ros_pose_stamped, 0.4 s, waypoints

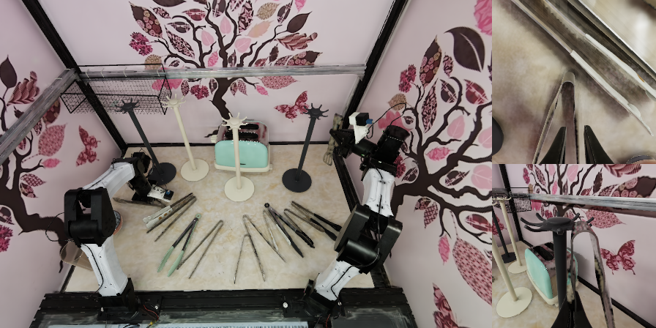R 465 -399 350, 75 66 -5, 67 -75 3, 3. L 384 313 51, 0 0 -100, -98 18 0, 19. Camera -108 -95 883, 64 0 -77, -2 -100 -2
right_pose: {position: {x: 0.4652, y: -0.3987, z: 0.3498}, orientation: {x: -0.673, y: -0.267, z: -0.648, w: 0.236}}
right_gripper: {position: 0.0026}
left_pose: {position: {x: 0.3837, y: 0.3135, z: 0.0507}, orientation: {x: -0.641, y: 0.767, z: 0.000, w: 0.001}}
left_gripper: {position: 0.0189}

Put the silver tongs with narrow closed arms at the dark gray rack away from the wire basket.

right_pose: {position: {x: 0.4643, y: -0.3926, z: 0.3726}, orientation: {x: -0.652, y: -0.292, z: -0.666, w: 0.215}}
right_gripper: {position: 0.0000}
left_pose: {position: {x: 0.3837, y: 0.3135, z: 0.0504}, orientation: {x: -0.642, y: 0.767, z: 0.000, w: 0.001}}
left_gripper: {position: 0.0186}
